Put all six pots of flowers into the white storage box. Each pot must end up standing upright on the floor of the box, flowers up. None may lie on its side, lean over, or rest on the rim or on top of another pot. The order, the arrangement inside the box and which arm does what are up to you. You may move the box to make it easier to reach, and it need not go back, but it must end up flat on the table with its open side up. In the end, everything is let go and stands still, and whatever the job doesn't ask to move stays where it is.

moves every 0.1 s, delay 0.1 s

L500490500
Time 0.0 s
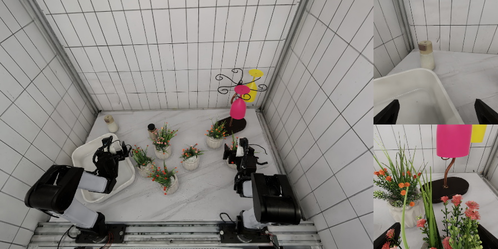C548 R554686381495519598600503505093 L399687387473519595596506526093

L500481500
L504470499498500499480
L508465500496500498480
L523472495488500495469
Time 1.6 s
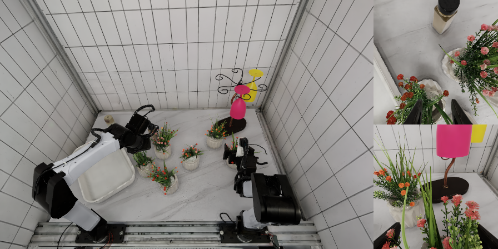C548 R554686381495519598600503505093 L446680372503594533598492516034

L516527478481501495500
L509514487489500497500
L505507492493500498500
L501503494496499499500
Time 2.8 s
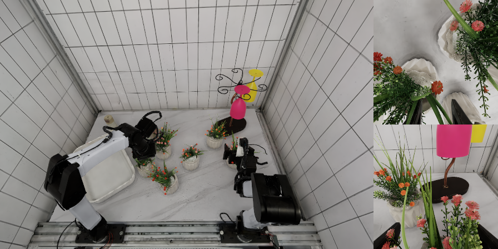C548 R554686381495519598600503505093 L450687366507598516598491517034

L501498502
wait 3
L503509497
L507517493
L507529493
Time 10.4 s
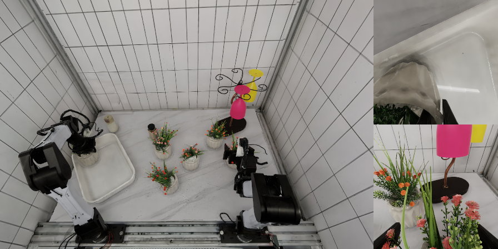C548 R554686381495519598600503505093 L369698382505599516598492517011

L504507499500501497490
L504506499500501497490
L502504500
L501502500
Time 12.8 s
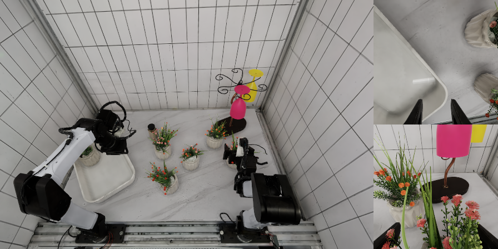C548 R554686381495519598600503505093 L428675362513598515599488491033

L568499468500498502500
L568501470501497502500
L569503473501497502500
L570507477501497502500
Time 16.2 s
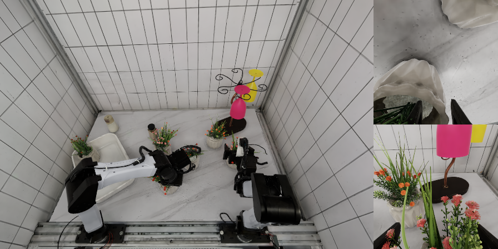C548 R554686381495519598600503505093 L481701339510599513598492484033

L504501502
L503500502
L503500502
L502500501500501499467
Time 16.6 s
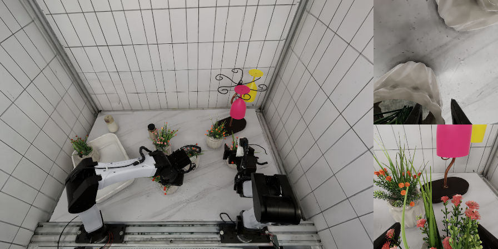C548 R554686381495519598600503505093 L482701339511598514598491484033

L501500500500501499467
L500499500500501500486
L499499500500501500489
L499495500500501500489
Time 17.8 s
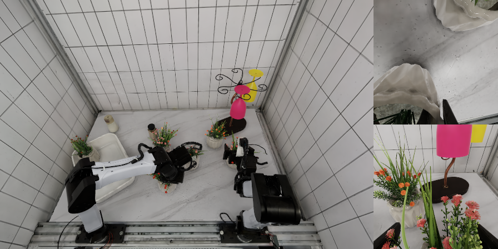C548 R554686381495519598600503505093 L482696338509599512598493483012

L503481502502500497490
L504481503502500496490
L505480503502500496490
L505482503503500496490
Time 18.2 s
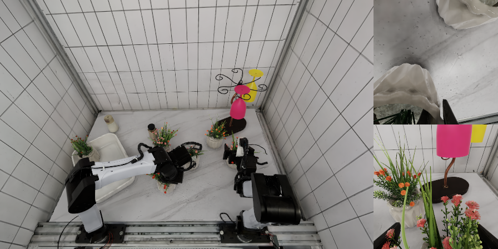C548 R554686381495519598600503505093 L482695338509599512598493483012

L503486502502500497490
L501493501
hold
hold
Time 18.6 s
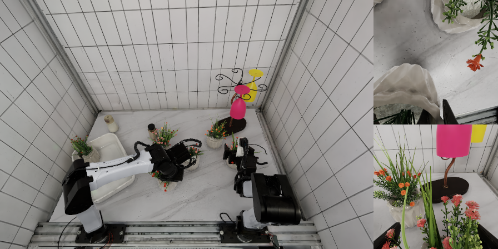C548 R554686381495519598600503505093 L483691339512598514598490483012

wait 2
L500492501
L500482500
L496469503
L490461505
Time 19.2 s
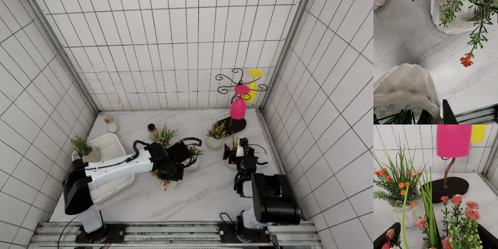C548 R554686381495519598600503505093 L483686339513598514598490483012

L473463511
L458466517
L440474526499499503490
L432479531
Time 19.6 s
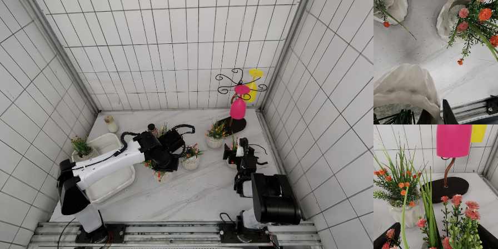C548 R554686381495519598600503505093 L474674346513598515598489486012

L429487534498502502490
L428494534498504502490
L430501533498505501490
L432504533498506501490
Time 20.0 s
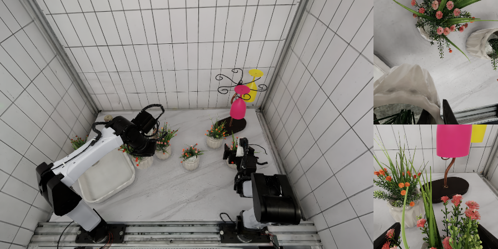C548 R554686381495519598600503505093 L449669361511598516599490492012

L433506533498507501490
L435506534498507500490
L437506537498507500490
L438507541498507499490
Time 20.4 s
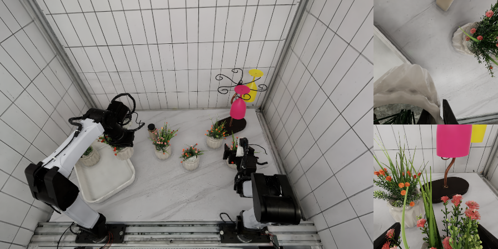C548 R554686381495519598600503505093 L424668373510598517599491494012

L438509542498507499490
L437510541498507499490
L444516536498507499490
L452521531498507498490
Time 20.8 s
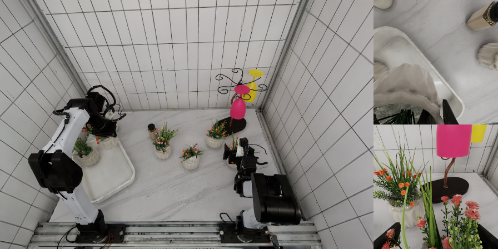C548 R554686381495519598600503505093 L401669388509598517600492494012

L469532521497507498490
L481538515498506497490
L494552509499505497490
L501565508499504497490
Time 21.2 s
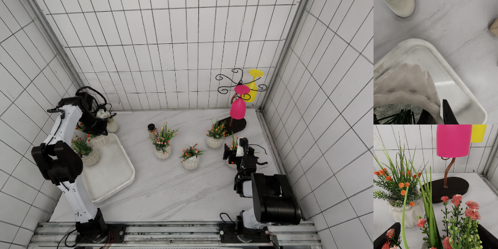C548 R554686381495519598600503505093 L391678392509599514599492491012

L503566507500503497490
L503555511503502498490
L502542515505501498490
L502534513505501498490
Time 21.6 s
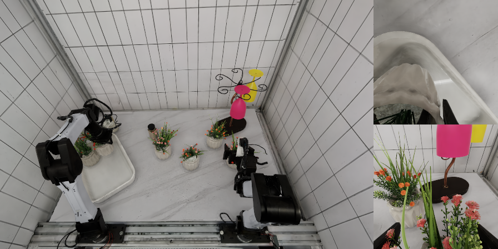C548 R554686381495519598600503505093 L392694391510599511599491489012

L502525510503501498490
L503519506
L503515504
L503515502
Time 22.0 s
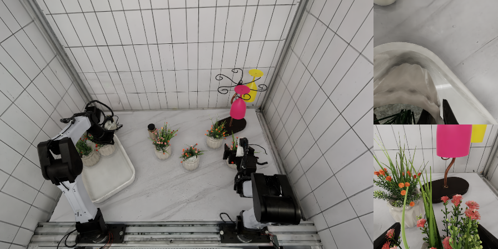C548 R554686381495519598600503505093 L392697393510598515599492489012

L503515501499501497490
L503515500498501497490
L503514499498500498490
L502510499
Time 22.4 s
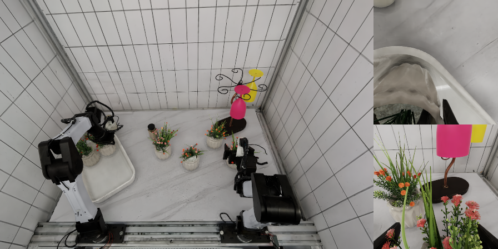C548 R554686381495519598600503505093 L392700394512598514599490488012

L501504499
hold
hold
L500499501500500500514
L500499501500500500514
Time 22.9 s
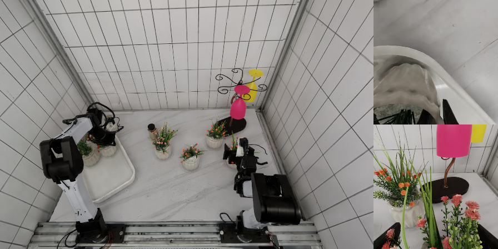C548 R554686381495519598600503505093 L392701394512598514599490488013

L500490500500500500513
L500480499
L502462498
L504447498
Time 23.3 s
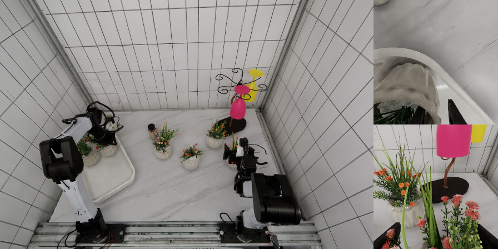C548 R554686381495519598600503505093 L392697395512598515599490488025

L517444494499500499508
L528448489498500499508
L551459484497500499500
L566463483
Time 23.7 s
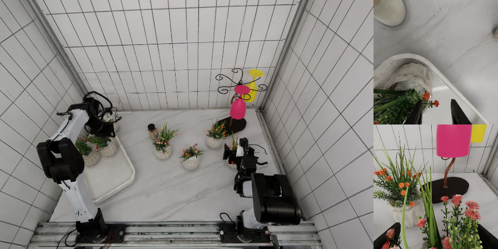C548 R554686381495519598600503505093 L398683396512598517599490487033

L574469484500499499500
L574474487501497500500
L572480489502495501500
L571485492503494501500
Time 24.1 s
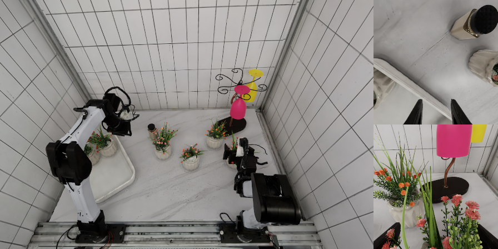C548 R554686381495519598600503505093 L426678393515598515597488482033

L570489494504494501500
L570493497505494501500
L569501501504493502500
L570510503503493502500
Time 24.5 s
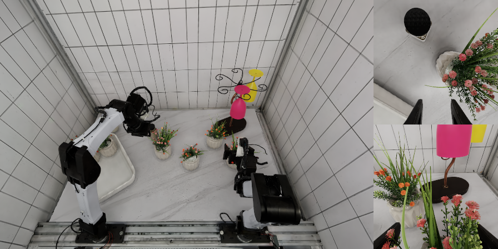C548 R554686381495519598600503505093 L451675389517597519597487480033

L559521503502493502500
L548527502502493502500
L528526504503493502500
L515525507504494502500
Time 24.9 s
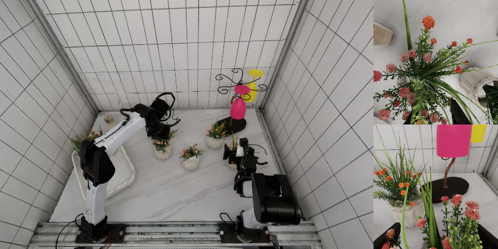C548 R554686381495519598600503505093 L470682387516597519597487481033

L503518507503495503500
L499512505502496503500
L499506504502497503500
L499505502501498503500
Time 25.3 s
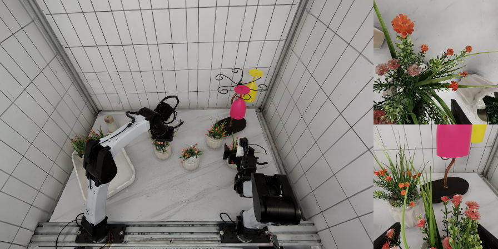C548 R554686381495519598600503505093 L472686389516596522598487484033

L498506500500498504500
L498506499500499504500
L498506499500499503500
L498504499
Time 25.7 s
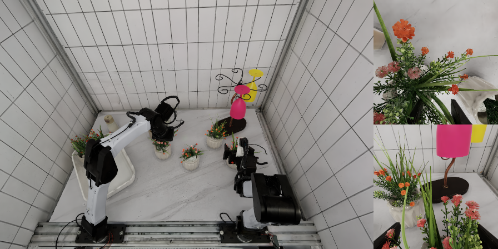C548 R554686381495519598600503505093 L472686389514596522598489485033

L498503499
L499502500
L499502499
hold
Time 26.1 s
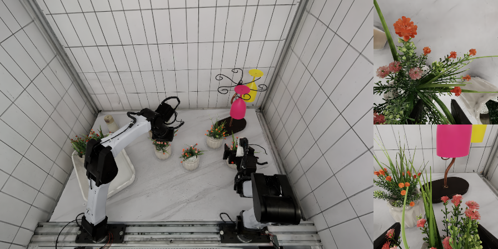C548 R554686381495519598600503505093 L471687389513596523598490485033

hold
hold
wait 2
L501508500
L501517500
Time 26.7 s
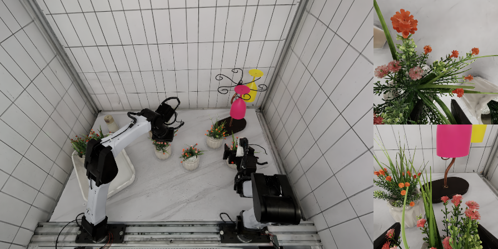C548 R554686381495519598600503505093 L471688389513597522598490485033

L501528500
L503531502
L504526505503500498500
L506518508504500497500
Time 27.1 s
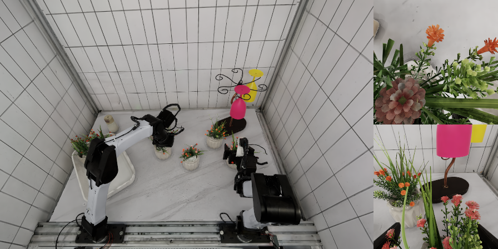C548 R554686381495519598600503505093 L470699387511598519599492486033

L506508509504500497500
L505502508503500498500
L503499506
L502500504
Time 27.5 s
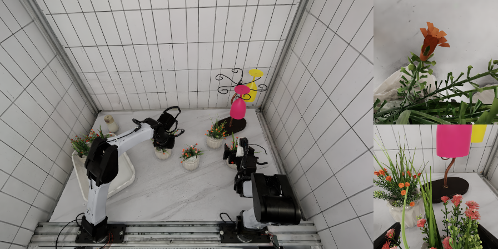C548 R554686381495519598600503505093 L471701388512597521598491485033

L502499503
L502499503
L502499503501500499467
L501499503501500499467
L501498502501500499486
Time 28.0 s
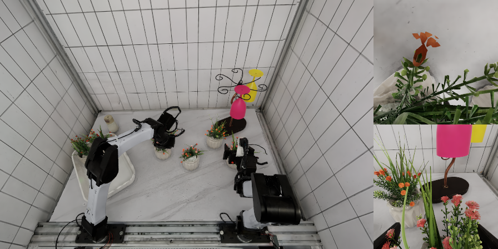C548 R554686381495519598600503505093 L471702389513597522598490486012

L500497501501500500488
L500493501501500500488
L500489501500500500488
L500480501
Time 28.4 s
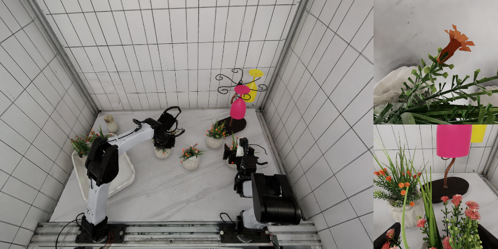C548 R554686381495519598600503505093 L471702389513597522598490486013

L500471501
L500466501
L500466500
L498475498
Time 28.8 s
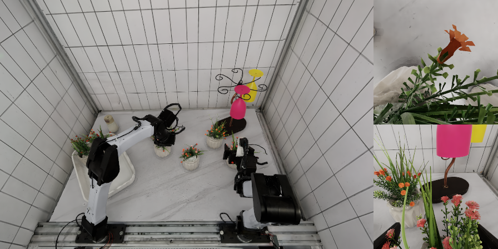C548 R554686381495519598600503505093 L472696390513597522599490486013

L498483497
L498487497
L499487499
L500486501
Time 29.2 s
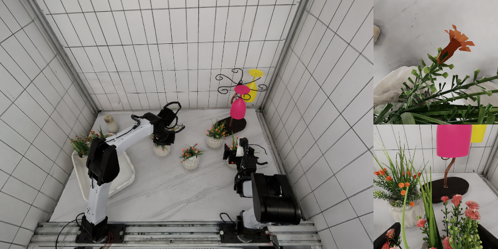C548 R554686381495519598600503505093 L471695389511597520599491486013

L501486501502500498490
L501486501503500498490
L501488501502500498490
L500489501
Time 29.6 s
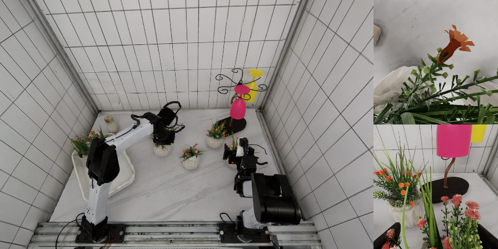C548 R554686381495519598600503505093 L471694389512597520599491486013

L501489501
L501490501
L501492500
L500494500
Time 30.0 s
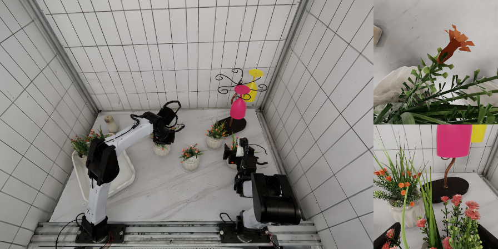C548 R554686381495519598600503505093 L471692389512597521599490486013

L500497500
hold
L500503500
L500503500
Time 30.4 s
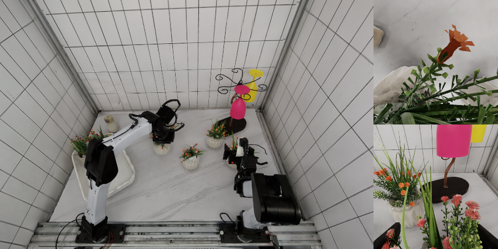C548 R554686381495519598600503505093 L471691389513597522598490486013

L500503500
L500503500
L500503500
L500503500
L500503500
L500503500
L500493500
L500484500
L495469499
L491461497
L475463489499499502490
L461467482497498503490
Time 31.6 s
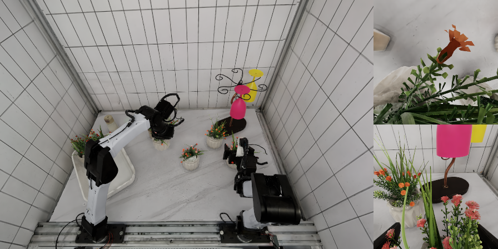C548 R554686381495519598600503505093 L471680389515596524598488486013

L439473475497497503490
L425477471498496502490
L418487467498496502490
L420493470498496502490
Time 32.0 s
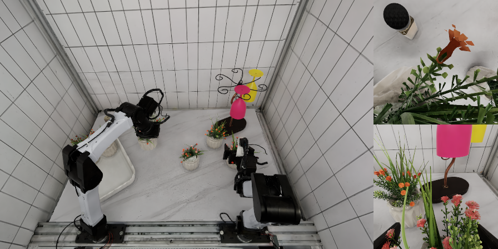C548 R554686381495519598600503505093 L449671382512596524599489493013

L425500472499497501490
L427504474499498501490
L427505473499498501490
L428503474500499500490
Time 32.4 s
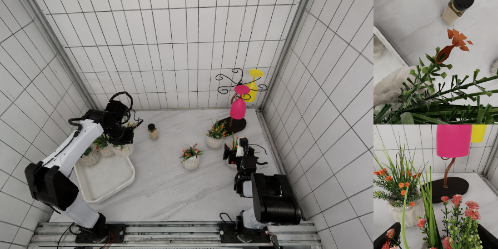C548 R554686381495519598600503505093 L422669373509597524599490503013

L429504474500500500490
L430507473499502500490
L439514474498504500490
L449520476498506500490
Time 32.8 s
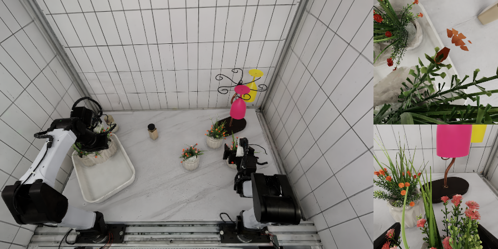C548 R554686381495519598600503505093 L395669366506596527599491512013

L468530482498507499490
L482535490499508499490
L494547498501508499490
L500555504503506499490
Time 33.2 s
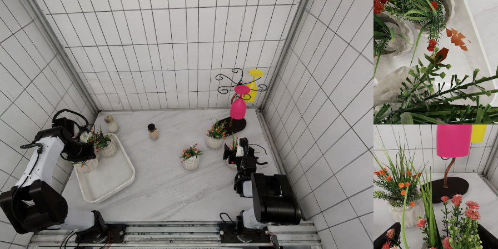C548 R554686381495519598600503505093 L386680359507597522599491510012

L501554506504504499490
L499547509505503499490
L497533513506502500490
L497527513505502500490
